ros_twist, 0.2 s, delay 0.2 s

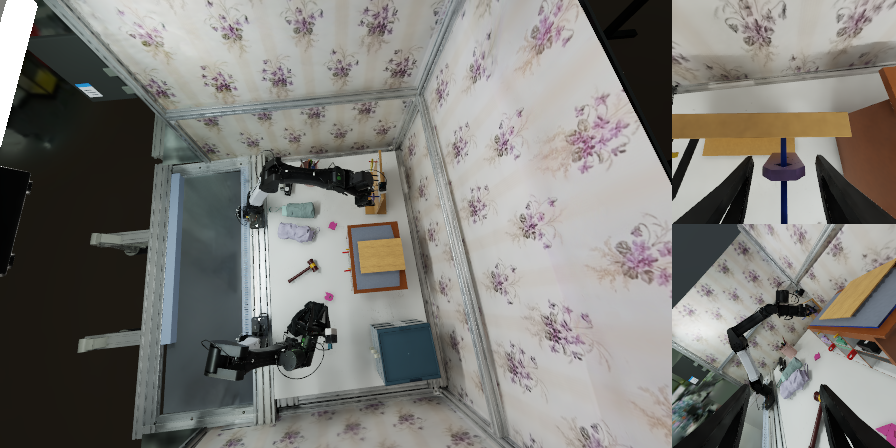R 280 -192 259, 38 92 8, 64 -19 -75, 67. L 554 247 166, 64 -7 -77, -10 -99 1, 62. Camera 352 -168 1279, 3 27 -96, 99 -11 0

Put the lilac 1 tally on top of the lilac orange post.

right_twist: {linear: {x: 0.000, y: 0.000, z: 0.000}, angular: {x: 0.00, y: 0.00, z: 0.00}}
right_gripper: {position: 0.068}
left_twist: {linear: {x: 0.000, y: 0.000, z: 0.000}, angular: {x: 0.00, y: 0.00, z: 0.00}}
left_gripper: {position: 0.058}
